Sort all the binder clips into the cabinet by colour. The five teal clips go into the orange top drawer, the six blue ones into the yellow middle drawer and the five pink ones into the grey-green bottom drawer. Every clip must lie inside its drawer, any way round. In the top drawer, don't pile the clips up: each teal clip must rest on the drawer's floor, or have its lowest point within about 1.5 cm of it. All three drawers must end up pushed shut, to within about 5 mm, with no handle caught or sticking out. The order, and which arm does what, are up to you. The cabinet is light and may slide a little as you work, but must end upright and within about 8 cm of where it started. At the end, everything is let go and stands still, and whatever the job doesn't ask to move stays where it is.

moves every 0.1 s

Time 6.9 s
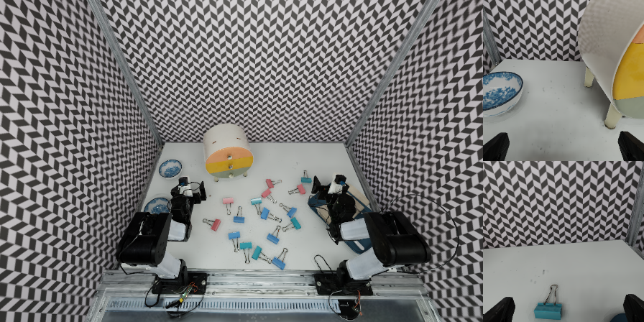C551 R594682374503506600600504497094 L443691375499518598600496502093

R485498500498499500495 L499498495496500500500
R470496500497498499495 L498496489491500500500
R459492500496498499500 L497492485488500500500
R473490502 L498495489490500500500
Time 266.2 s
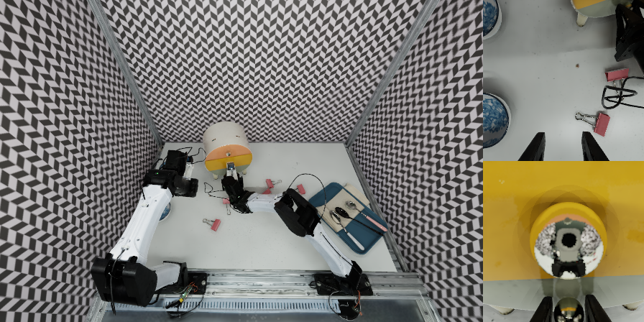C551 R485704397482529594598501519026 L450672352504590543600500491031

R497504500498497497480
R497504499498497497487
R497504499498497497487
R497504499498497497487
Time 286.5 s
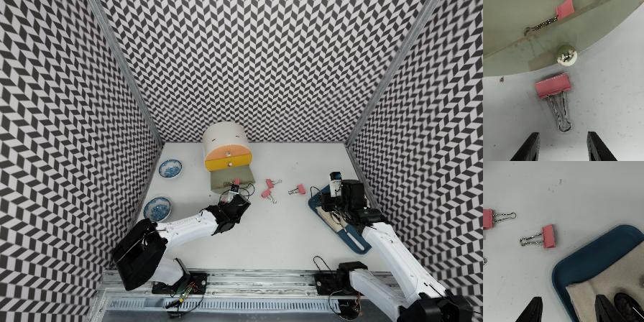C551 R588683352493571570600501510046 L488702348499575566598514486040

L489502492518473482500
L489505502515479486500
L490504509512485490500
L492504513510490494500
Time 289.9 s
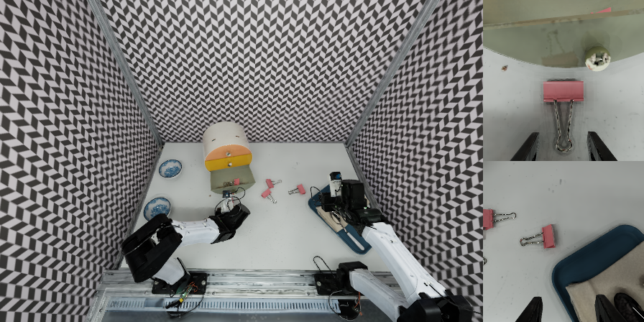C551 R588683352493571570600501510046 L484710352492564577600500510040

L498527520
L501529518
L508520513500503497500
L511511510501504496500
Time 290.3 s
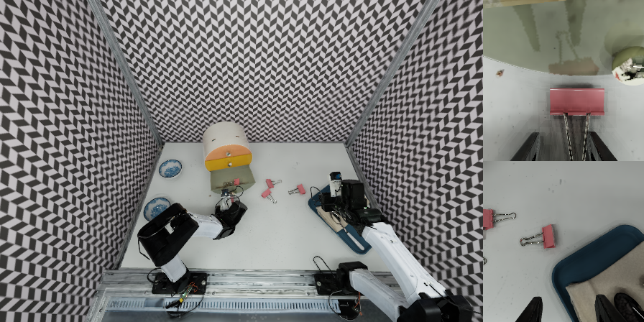C551 R588683352493571570600501510046 L482717358489563577599502513040

L509509504499504497500
L507509500497504498500
L505509498496503499467
L505509497496503499467
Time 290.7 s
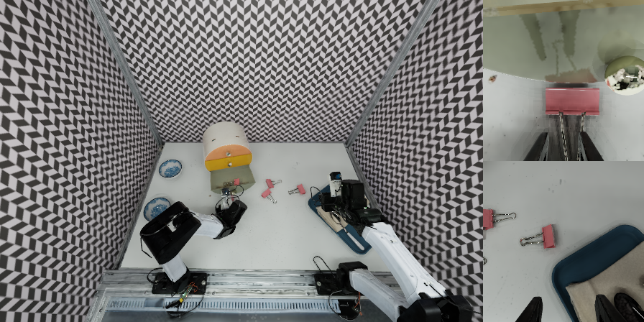C551 R588683352493571570600501510046 L483717359491561578599500512015

L505509496496503499483
L505509496496503500500
L505509496496503500500
L505509496496503499500
L506496487496503499500
L507482478496503499500
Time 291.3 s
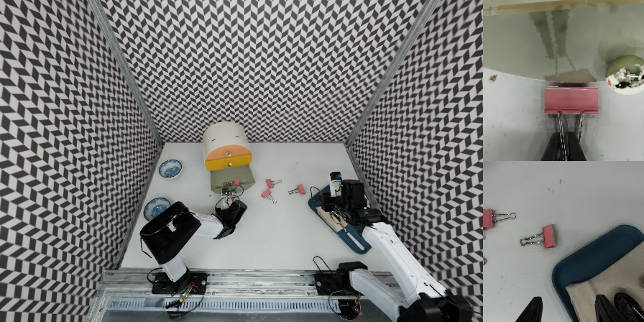C551 R588683352493571570600501510046 L483716358491562578599501512005

L508470471495505501500
L510462469495507501500
L509471476494512506500
L510481484492516510500
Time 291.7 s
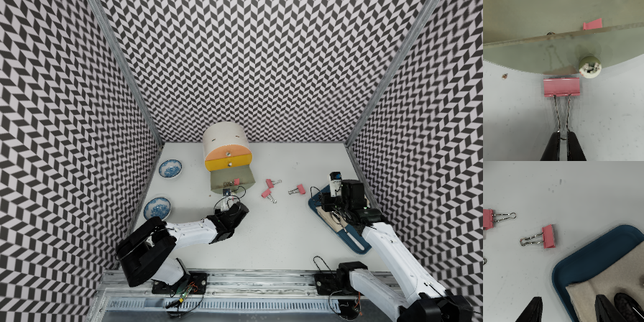C551 R588683352493571570600501510046 L485705351496563577600502504005

L512490490491521512500
L517494493490525512500
L520491496492528510500
L522489498493529508500
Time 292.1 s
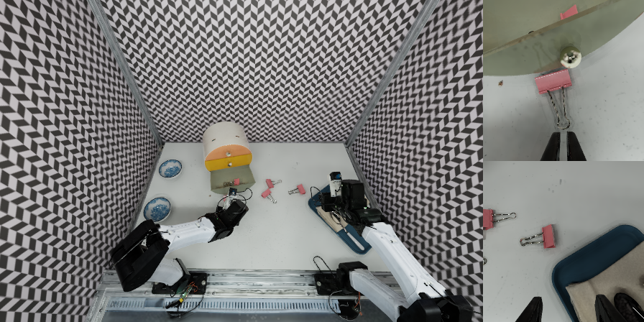C551 R588683352493571570600501510046 L487705349502569572597515483005

L521484500494529507500
L521481501494530507500
L518475502495531507500
L515472502495531507500
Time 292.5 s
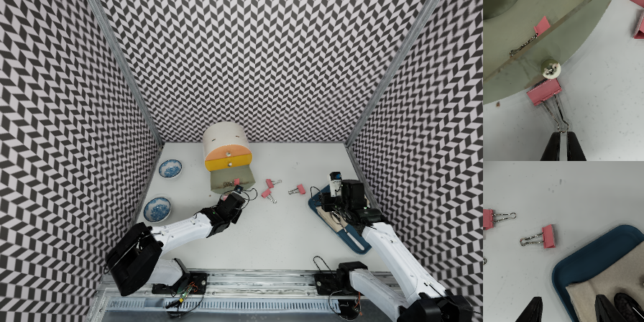C551 R588683352493571570600501510046 L490701351512573567589522460005

L511466503495531507500
L508462505494531507500
L508463511493532508500
L509467515492532508500
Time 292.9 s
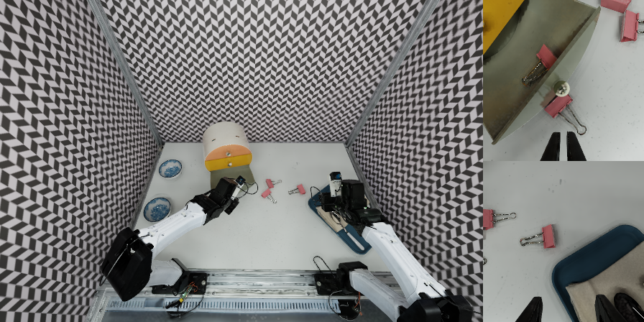C551 R588683352493571570600501510046 L489689356520576561575529440005

L512477521490533508500
L514488525487533509500
L513497513489526506500
L515497514489525504500
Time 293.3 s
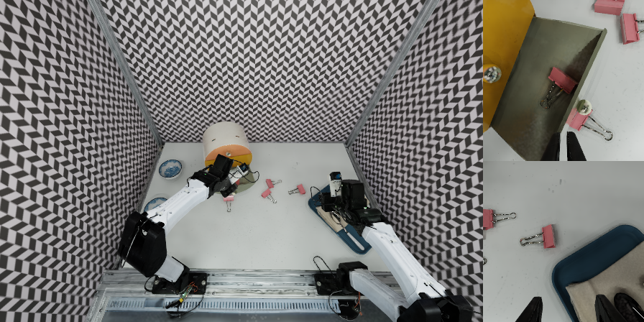C551 R588683352493571570600501510046 L490685367524583550556530423005

L516496516489525503500
L516493520491522501500
L515495521491521500500
L514497514490521500500
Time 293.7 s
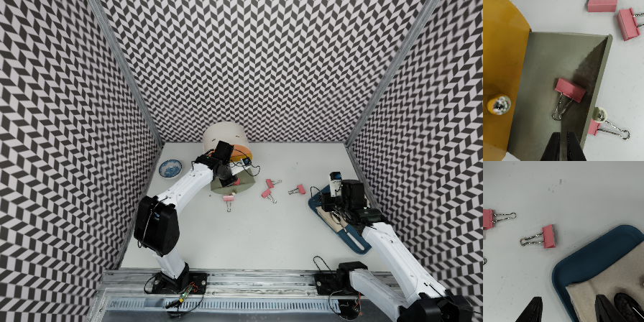C551 R588683352493571570600501510046 L491683376526588540541528413005

L516495516491520499500
L514496511492517499500
L513503503492514498500
L513506499492511497500
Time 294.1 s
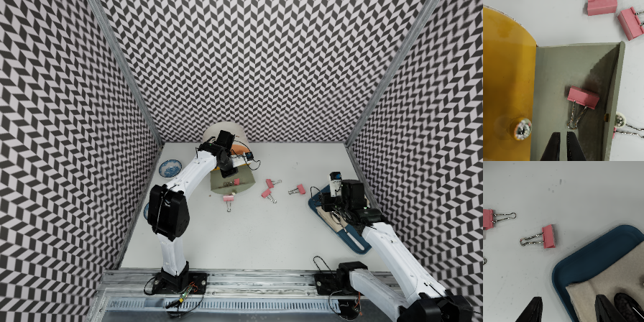C551 R588683352493571570600501510046 L493683382528590533529525408005

L513509499493509496500
L513508500494508496500
L513506501495507495500
L513503501496506495500
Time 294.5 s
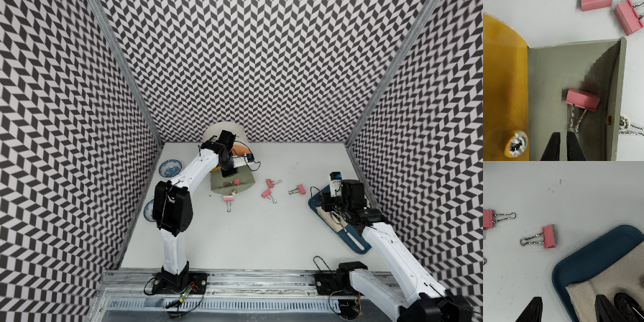C551 R588683352493571570600501510046 L493686383528592529524523406005

L513503502496506495500
L513503502496506495500
L512502500496505494500
L511501498496504494500
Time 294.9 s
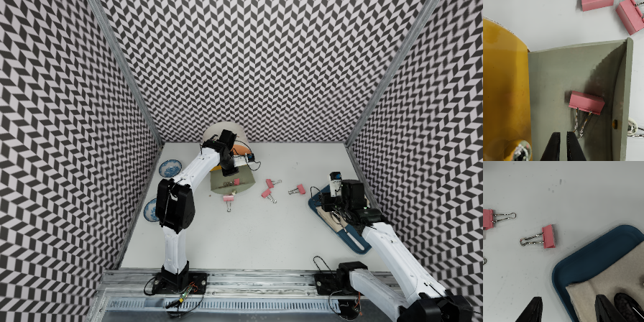C551 R588683352493571570600501510046 L494688385528592528521523405005

L511499496496503494500
L511498496496503494500
L511498496496503494500
L511498496496503494500
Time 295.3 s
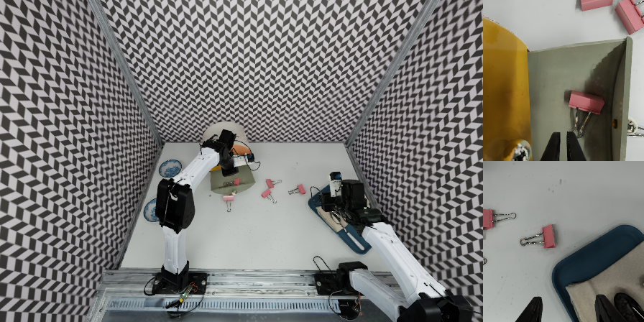C551 R588683352493571570600501510046 L494688385528592528521522405005

L511498496496503494500
L511499497496503494500
L511499497496503494500
L511499497496502494500
L511499496496502494500
L511499496496502494500
L511499496496502495500
L511499496496503495500
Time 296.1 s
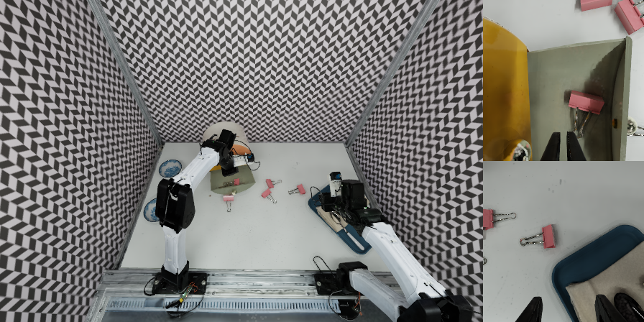C551 R588683352493571570600501510046 L494688385529592527520522405005

L511499496496503495500
L511499497497502494500
L511499497497502494500
L511499497497502494500
L511499497497502494500
L511499497497502494500
L511499497497502494500
L511499497497503494500
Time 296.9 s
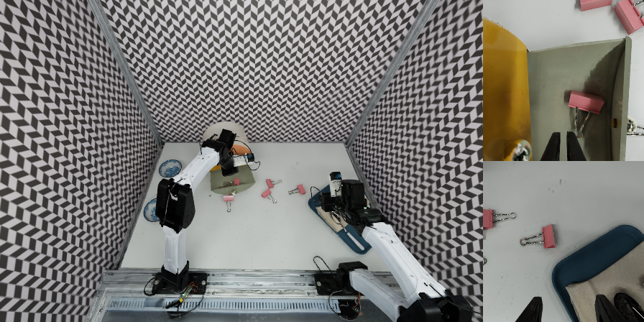C551 R588683352493571570600501510046 L494688385529592527520522404005

L511499497497503494500
L510499497497502495500
L509499498497502496500
L509499498497502496500
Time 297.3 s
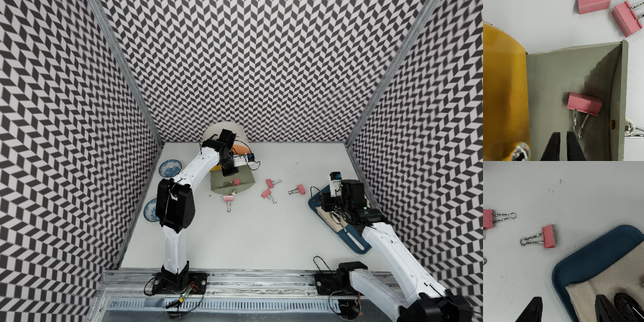C551 R588683352493571570600501510046 L494687385530592526520521404005

L509499498497502496500
L508500497497502496500
L508499496497502496500
L507502490498494496500
L505505483499486496500
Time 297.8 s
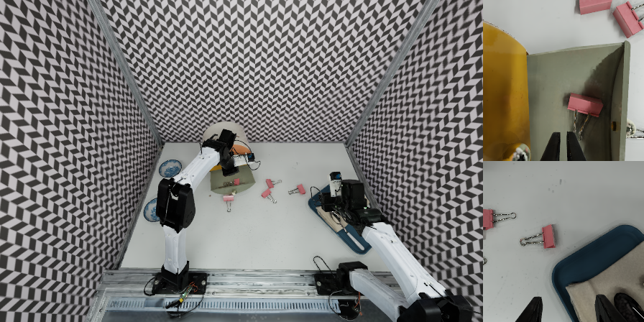C551 R588683352493571570600501510046 L494689384529592526523520405005

L502507476500479495507
L502498477503475495507
L504488483508473493508
L504487487510472492500
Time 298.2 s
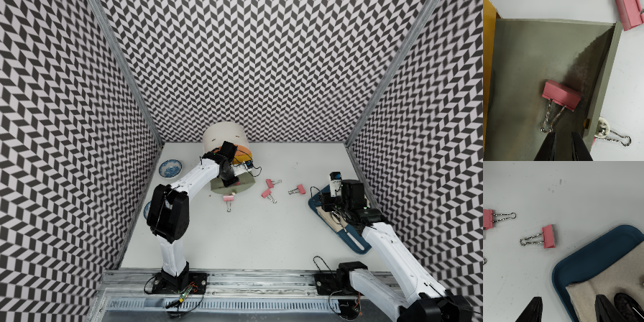C551 R588683352493571570600501510046 L492694376523592531543519412014

L502492486509472492506
L501495486509471492500
L501495486509471491506
L501495485510471490500
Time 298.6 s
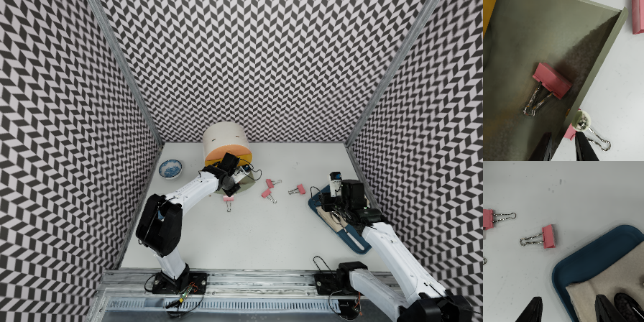C551 R588683352493571570600501510046 L491696369517590541564522426020

L500494486511471489506
L500494486511471489505
L499494487512472488506
L499494487512472488500
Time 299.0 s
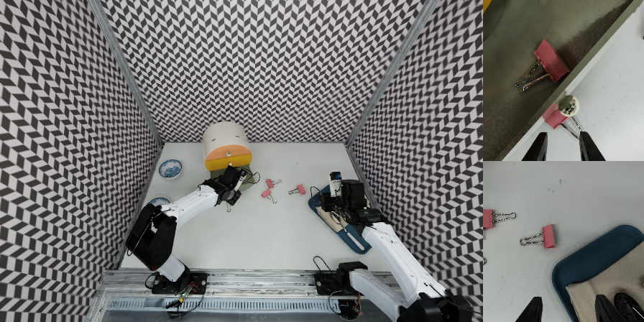C551 R588683352493571570600501510046 L489698363510585551581523446028

L498495486513472487506
L498495486513472486505
L498496486514473485506
L497495486514473485500
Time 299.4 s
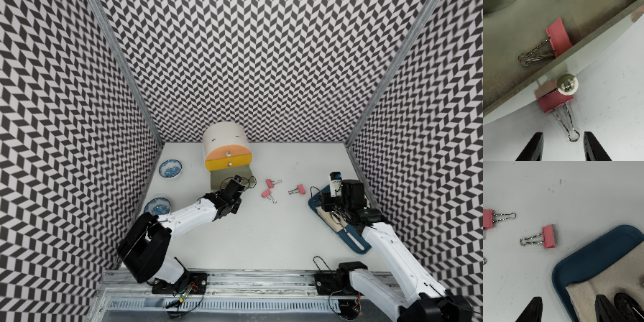C551 R588683352493571570600501510046 L488701356504580561593519469035

L497495486515473484506
L496495486516473484505
L495500488516473483506
L494504490516474483500
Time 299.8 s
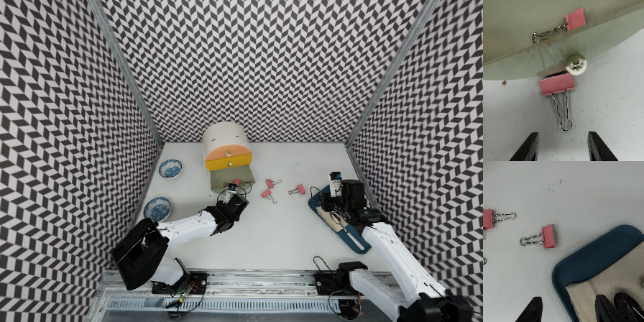C551 R588683352493571570600501510046 L486703350498572569599511492042

L495500496513480486500
L497500504510486490500
L500500510508491493500
L500505510505495495500
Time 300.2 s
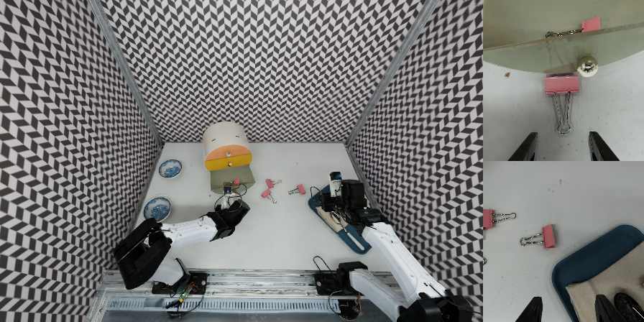C551 R588683352493571570600501510046 L486704351495567574600502504042

L499510507503497498500
L498509506502497498500
L499508506502498498500
L499508506
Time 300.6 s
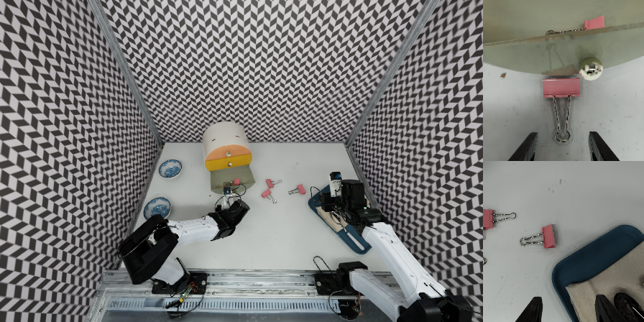C551 R588683352493571570600501510046 L485707353495565576600500507042

L499509505
L500507503
L500505501
L500503500
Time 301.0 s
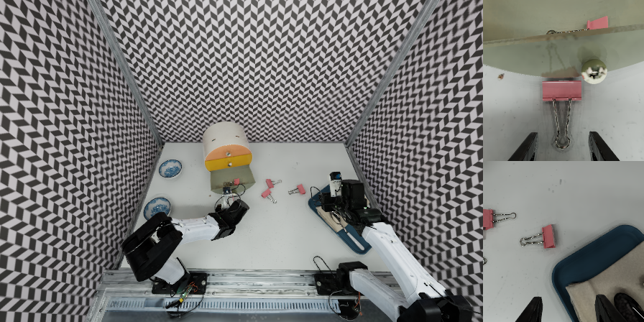C551 R588683352493571570600501510046 L485708354495564576600499508042

L500503500
L499503499
L499503499
L499504499
L499504499
L500504499
L499504498
L499504498
L500504498
L500504498
L499504498
L499504498
L499504498
L499504498
L499504498
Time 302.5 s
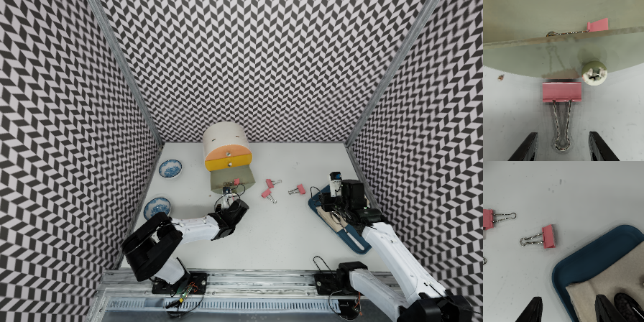C551 R588683352493571570600501510046 L485708354495564576600499508042

L500503498
L500502499
hold
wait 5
L501504501
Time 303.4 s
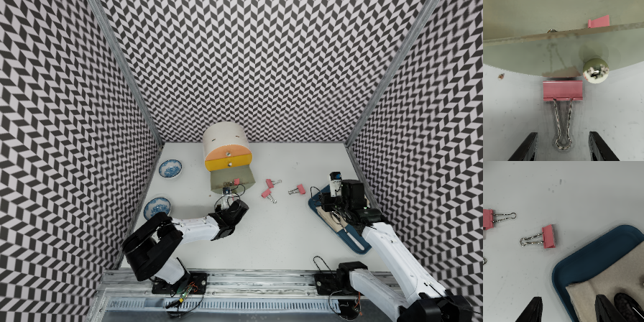C551 R588683352493571570600501510046 L485709354495564576600499508042

L500506503
L500508505
L500507506
L501505507
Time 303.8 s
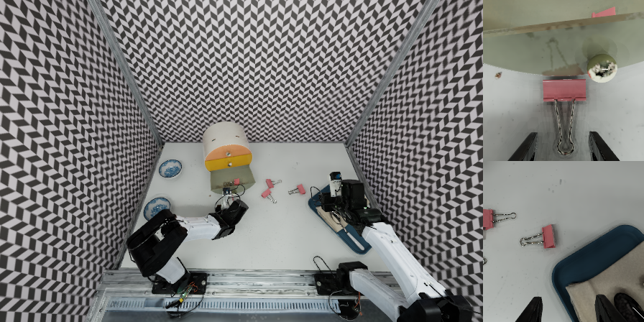C551 R588683352493571570600501510046 L485711355494565576600500508042

L502505507
L502505507501500499500
L502504505
L502504505
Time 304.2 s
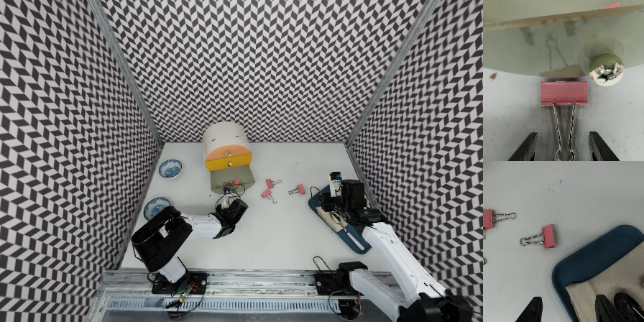C551 R588683352493571570600501510046 L485714357494565576600500508042

L501504506
L501505506
L501506506
L502506506
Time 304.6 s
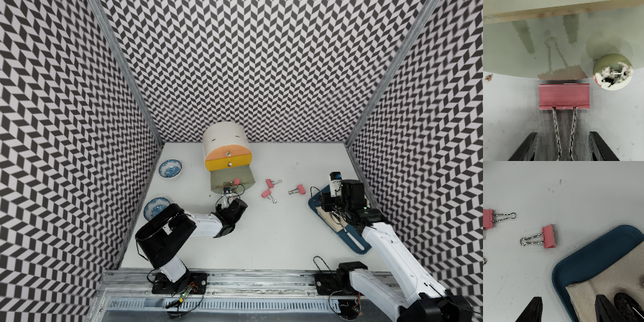C551 R588683352493571570600501510046 L484716358494565576600500508042

L502506507
L501506507
L502504506
L502504505
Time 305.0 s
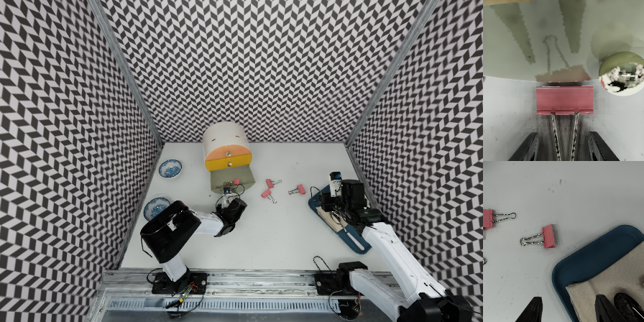C551 R588683352493571570600501510046 L484718360494565576600500508042

L502505504
L502506504
L501507504
L500509502
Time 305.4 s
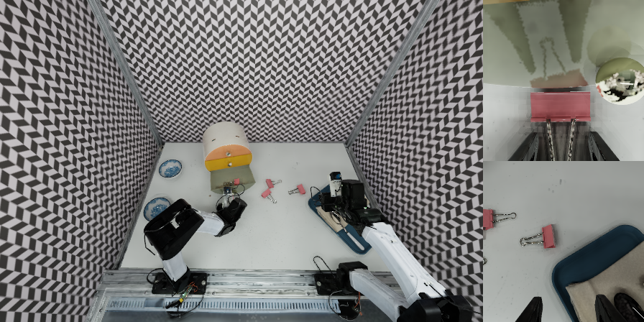C551 R588683352493571570600501510046 L485719361495563577600499508042

L499512500
L500500500500500500500
L500500500500500500500
hold
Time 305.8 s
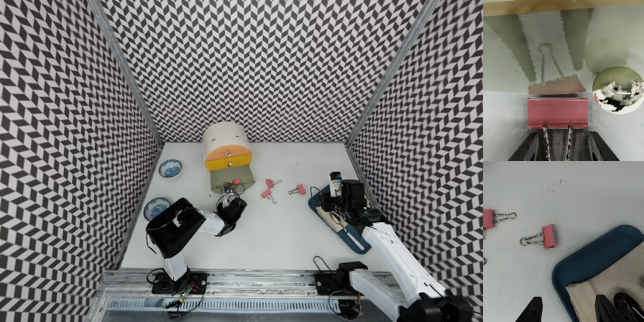C551 R588683352493571570600501510046 L485719362495562578600498508042

hold
L497501497
L496501495
L496501495499500500465
L496501495499500501465
L498501496498500500481
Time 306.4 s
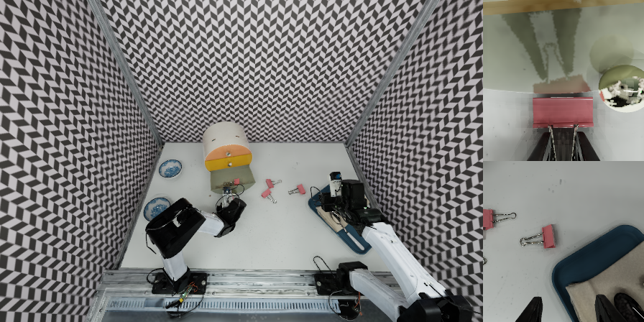C551 R588683352493571570600501510046 L485719362494561579600498509021

L499501496498501500488
L499500496498501500488
L499501496498501500488
L500487487
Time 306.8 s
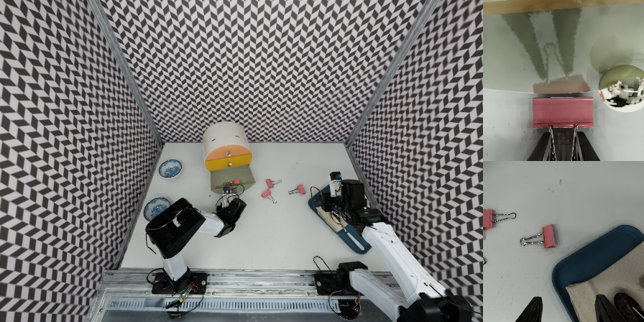C551 R588683352493571570600501510046 L484719362494561579600498509021

L501473478
L500462469498502501490
L502456467500503501490
L493476469498508506490
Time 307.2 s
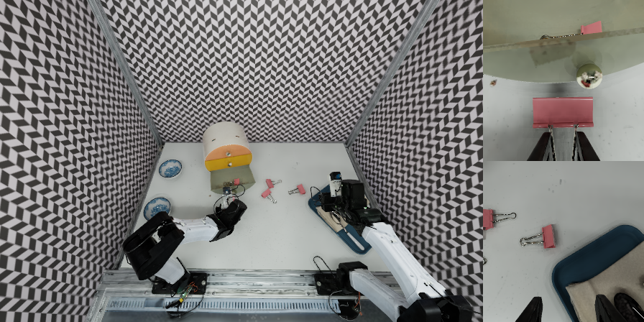C551 R588683352493571570600501510046 L486707354500562579600496503021

L484497472497513510490
L485505480495518514490
L494499489495522514490
L507480502497525511490
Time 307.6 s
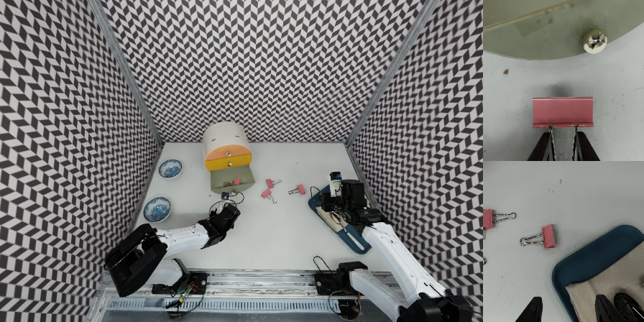C551 R588683352493571570600501510046 L481709348504566575599509487021

L513470507497526511490
L518461511497527511490
L523454514498528510490
L522454515498529510490
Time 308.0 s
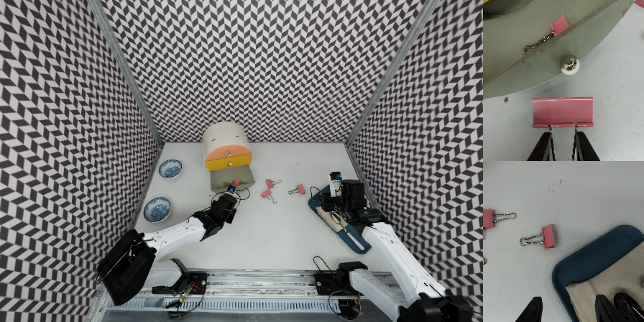C551 R588683352493571570600501510046 L485701351512570571593517467021

L520456514497529510490
L518461516496529511490
L518465518495529511490
L516475520493529512490
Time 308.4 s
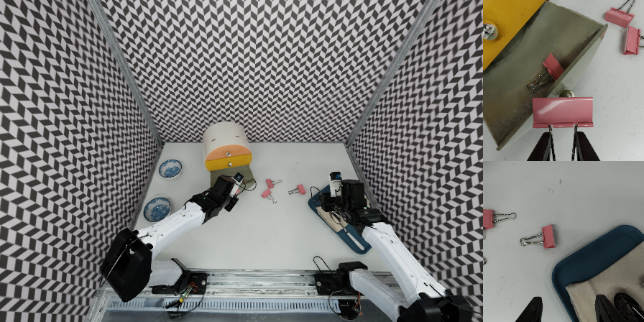C551 R588683352493571570600501510046 L489689358521573565580525445021

L514479521492529511490
L513483524491529510490
L513484526491529509490
L512488527490529508490
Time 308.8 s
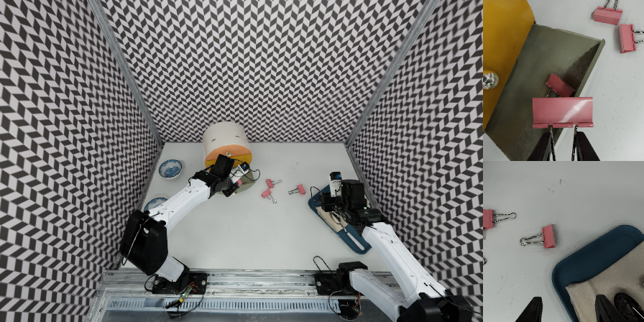C551 R588683352493571570600501510046 L492684369527582550559527424021

L511491527490530508490
L509493525490528507490
L508494520490526505490
L508494513491523503490
